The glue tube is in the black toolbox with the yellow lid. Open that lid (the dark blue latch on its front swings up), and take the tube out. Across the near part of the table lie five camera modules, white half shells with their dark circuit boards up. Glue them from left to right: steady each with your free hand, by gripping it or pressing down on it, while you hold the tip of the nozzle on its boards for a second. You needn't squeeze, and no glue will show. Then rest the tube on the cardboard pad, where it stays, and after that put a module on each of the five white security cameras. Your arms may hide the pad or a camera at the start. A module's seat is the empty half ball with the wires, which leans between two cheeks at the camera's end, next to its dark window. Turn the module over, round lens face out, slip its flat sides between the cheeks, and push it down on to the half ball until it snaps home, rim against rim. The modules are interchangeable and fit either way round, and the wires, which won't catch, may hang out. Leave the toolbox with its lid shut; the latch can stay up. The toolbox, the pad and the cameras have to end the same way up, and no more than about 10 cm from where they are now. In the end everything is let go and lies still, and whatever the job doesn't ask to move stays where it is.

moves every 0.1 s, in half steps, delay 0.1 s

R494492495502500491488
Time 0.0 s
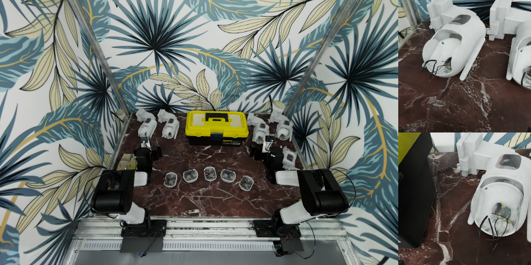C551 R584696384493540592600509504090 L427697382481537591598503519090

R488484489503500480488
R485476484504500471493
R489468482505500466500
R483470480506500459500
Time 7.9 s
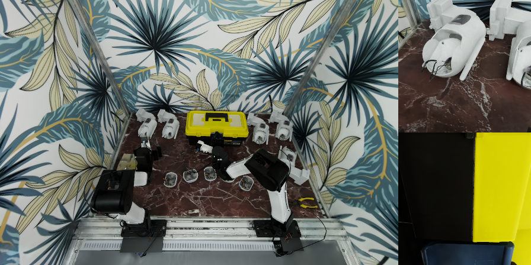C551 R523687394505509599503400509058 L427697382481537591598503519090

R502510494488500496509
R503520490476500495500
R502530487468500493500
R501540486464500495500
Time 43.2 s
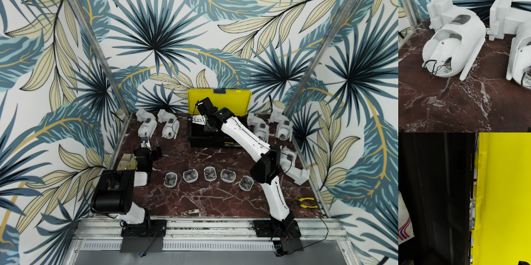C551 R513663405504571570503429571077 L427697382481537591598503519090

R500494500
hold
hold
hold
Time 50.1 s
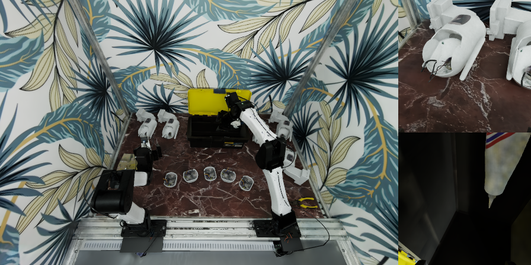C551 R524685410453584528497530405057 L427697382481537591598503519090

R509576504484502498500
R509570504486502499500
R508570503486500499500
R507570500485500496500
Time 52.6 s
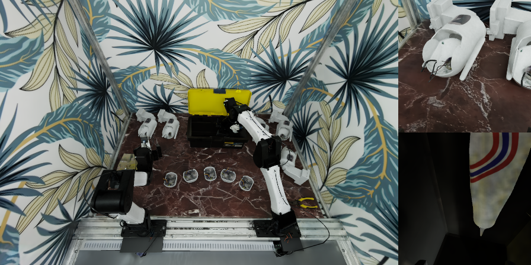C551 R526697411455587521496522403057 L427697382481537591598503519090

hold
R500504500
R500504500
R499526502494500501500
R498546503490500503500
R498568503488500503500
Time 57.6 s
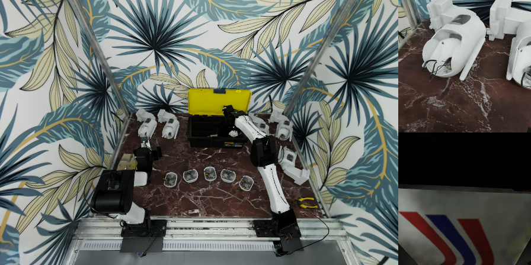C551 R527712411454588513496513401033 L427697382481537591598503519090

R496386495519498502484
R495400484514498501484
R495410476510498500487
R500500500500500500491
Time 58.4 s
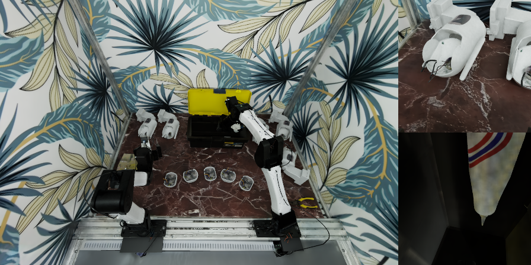C551 R526694410453586522496522403000 L427697382481537591598503519090

R498518503500500497540
R496524505499500494540
R495528506500500493540
R495526506499500494517
R494524505498498496509
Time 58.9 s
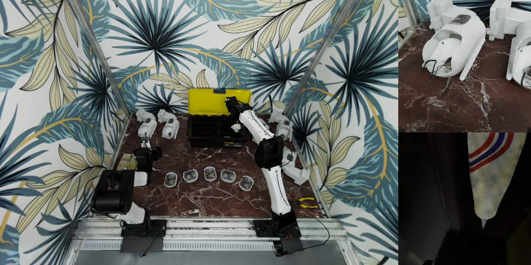C551 R527695410455586522496522403051 L427697382481537591598503519090

R492520504
R492514504
R493510502
R493508502
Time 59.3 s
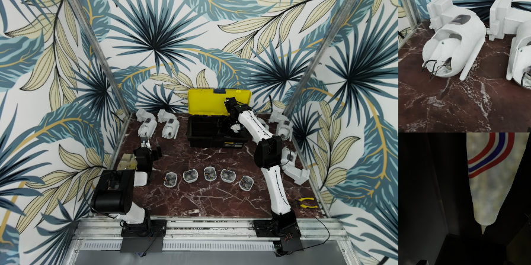C551 R527696411456587522496522403055 L427697382481537591598503519090

R494510501
R496508499
R498504499
hold
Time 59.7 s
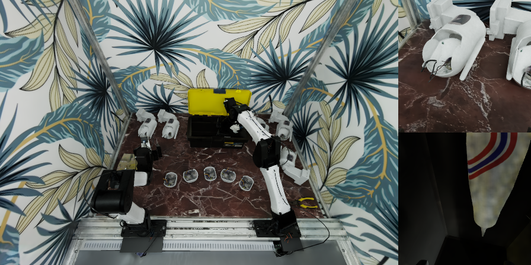C551 R526698411456587521496521402055 L427697382481537591598503519090

hold
hold
R502518504498500503500
R502536507495500506500
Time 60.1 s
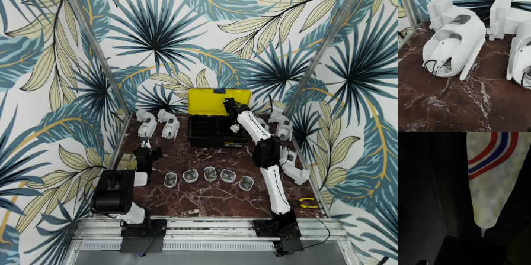C551 R526698411456587521497521402055 L427697382481537591598503519090

R501556506492500507500
R500572503488500506500
R502560501489500504500
R503550502489500504500
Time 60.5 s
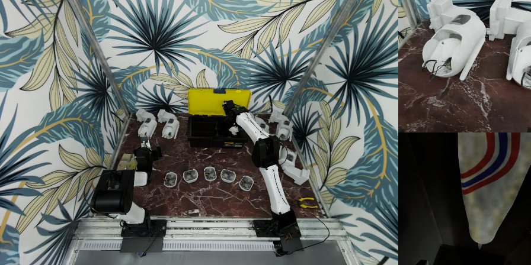C551 R525704411455588518497518402055 L427697382481537591598503519090

R504538501491500506500
R503532500492500507500
R503522502494502505500
R503518502496502505500
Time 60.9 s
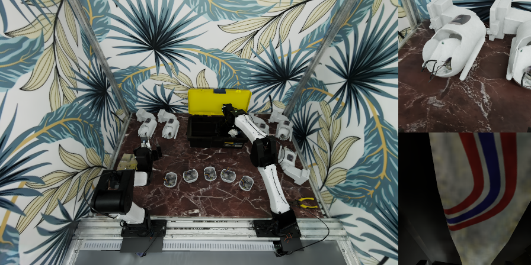C551 R525711410455588513498514401055 L427697382481537591598503519090

R504522501495502504500
R504524501495502504500
R506528499492502504500
R504532498492502504500
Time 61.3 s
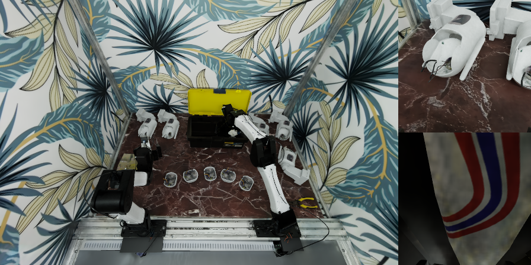C551 R525712410455588513498513401055 L427697382481537591598503519090

R506526499493502502500
R504516501495502504500
R506508502
R505504504
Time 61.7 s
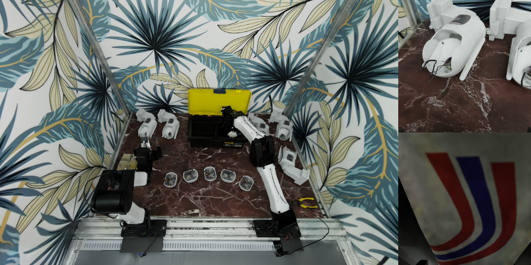C551 R525716409455589510498510401055 L427697382481537591598503519090

R504502505
R504500505
R504500505
hold
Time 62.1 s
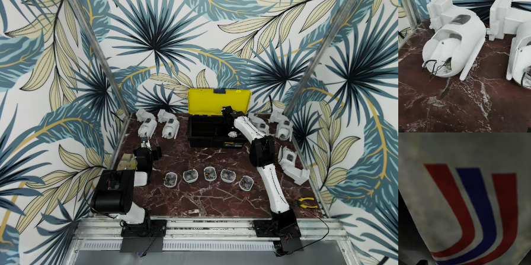C551 R526716410454588510497510401055 L427697382481537591598503519090

hold
hold
R498500499500500500492
R498500499500500500492
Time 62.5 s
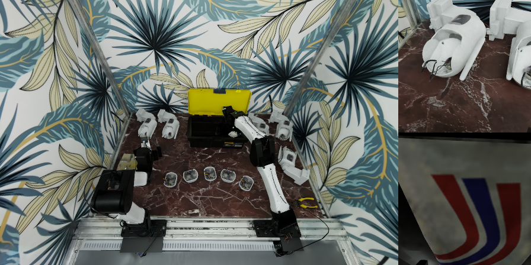C551 R526716410454588510497510401054 L427697382481537591598503519090

R498502499500500500484
R498502499500500500484
R500502497500500500484
R500502497500500500484
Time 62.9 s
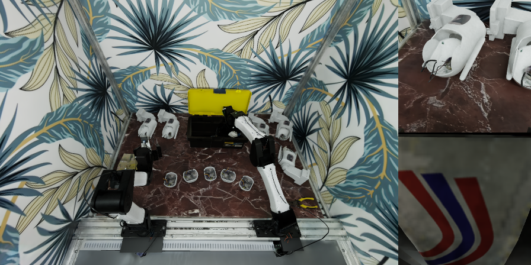C551 R526716410453588510497510401035 L427697382481537591598503519090

R500502497500500500492
R500502497498500499492
R501502498498500499492
hold
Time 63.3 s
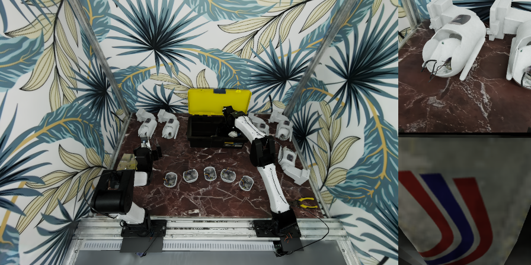C551 R526716410453588510497510401034 L427697382481537591598503519090

R504502501
R504502501500502497490
R501466506510502497490
R498428509517502498490
R501406508520502500490
R501384508523502500490
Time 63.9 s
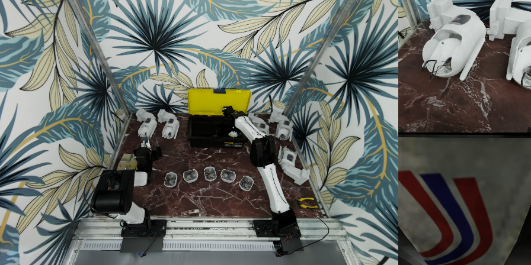C551 R527715410454588511496511401034 L427697382481537591598503519090

R498370503524500501490
R497370498524500501490
R496376489520498500490
R497384480517498500490
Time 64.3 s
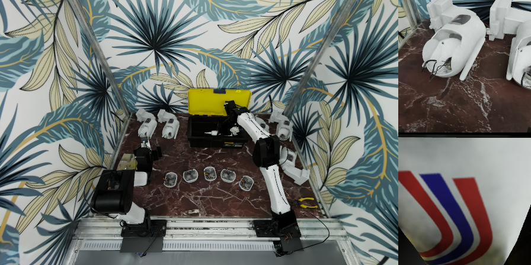C551 R527702411454587519496520402034 L427697382481537591598503519090

R498390473514498501490
R499386472516500499490
R501386466516500499490
R500388463516500499490
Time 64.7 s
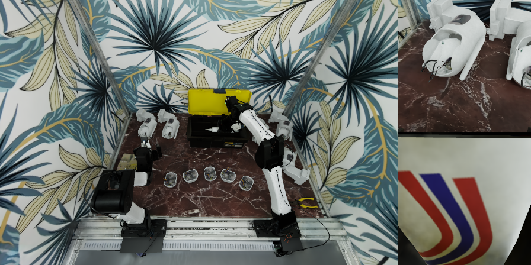C551 R526691409454586523497524403034 L427697382481537591598503519090

R502394461513498500490
R502398464513498500490
R501408468513498500490
R496408475514498501490
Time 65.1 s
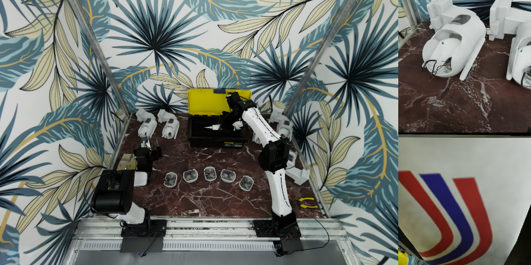C551 R526681404455586525498527404034 L427697382481537591598503519090

R496416482516498502490
R497426488515500504490
R500440490513500502490
R500448493512500501490
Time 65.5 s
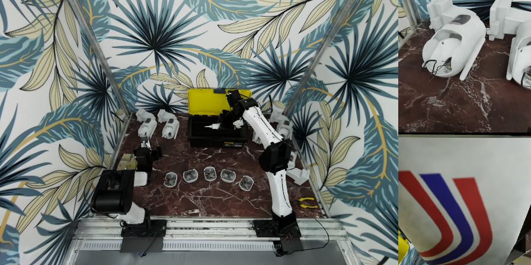C551 R526676402454585526498529404034 L427697382481537591598503519090

R502454494510500503490
R500454493510500503490
R499456494510500503490
R500468497507500500490
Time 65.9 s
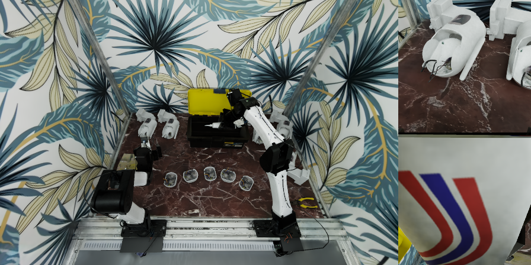C551 R526672402454584529498531405034 L427697382481537591598503519090

R498490499
R500506503
R500510503
R499510504
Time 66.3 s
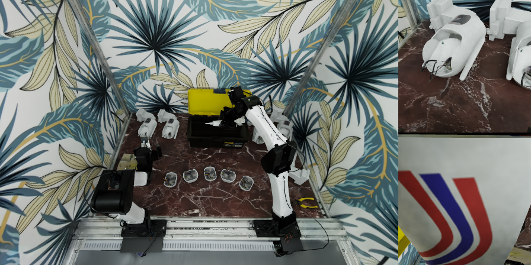C551 R526669401454583531498534406034 L427697382481537591598503519090

R499510504
R499510504
R499510504
R498512503
R499512502
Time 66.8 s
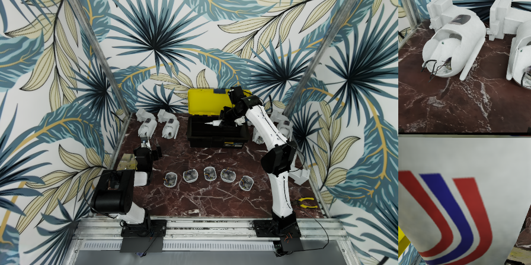C551 R526668401454583531498534406034 L427697382481537591598503519090

R499510502
R500506500
hold
hold
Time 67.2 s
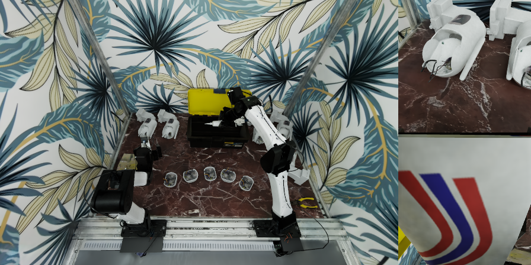C551 R526670401454583531498533406034 L427697382481537591598503519090

hold
hold
R492492497510494500490 L506494492498508506460
R483484492518488499490 L513490482498514513460
R476474489528482499490 L518484473496520519460
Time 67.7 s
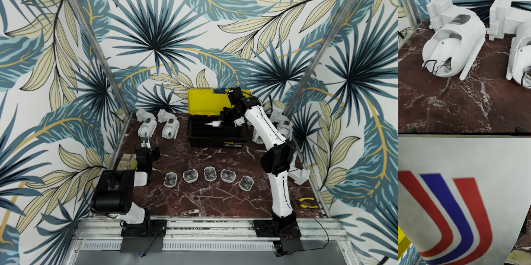C551 R525671401455584530499533406034 L427697382481537591598504519061

R469446492540478500490 L523484470496524522460
R460438487549470502490 L527490460492530527460
R454448481551466498490 L530498453489536532478
R448466473551464496490 L532504444484538535500
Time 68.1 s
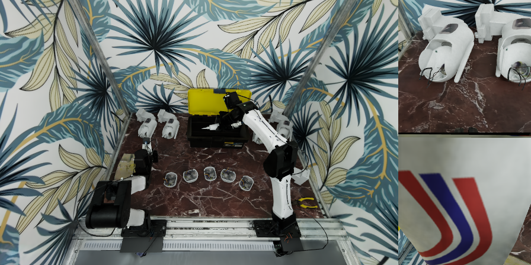C551 R521672397453582533510542410034 L430693378488535593599513508001

R444476475550462493490 L533508442484540538500
R444476478552462494490 L534516441482540537500
R446472479554462495490 L534524438480540537500
R448466479554462495490 L534528438480540537500
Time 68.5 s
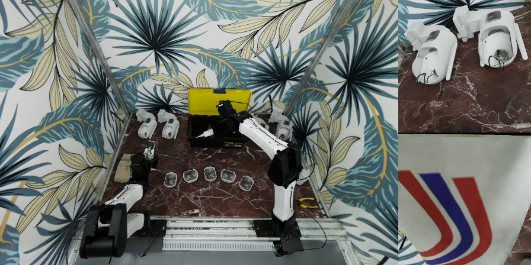C551 R512676389451579536529553421034 L434690370498536593595530490000

R446462479555462496490 L534528438480542537500
R444462481555462496490 L535534436478542539500
R444466478554462498490 L533536435477542538500
R445468477552462497490 L536540435477542538500
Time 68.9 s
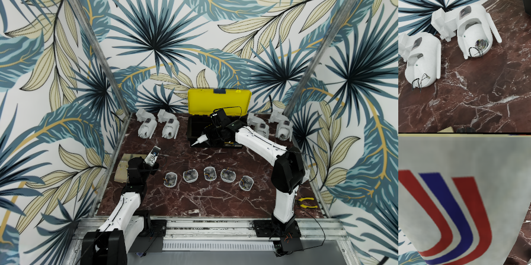C551 R504678383447575539546564438034 L439689362507540591585546473000

R445468477552462497490 L536540435478542536500
R445470477552462497490 L535540434478540536500
R444472475552462497490 L535538434481540536500
R444472475552462497490 L533536435481540536500
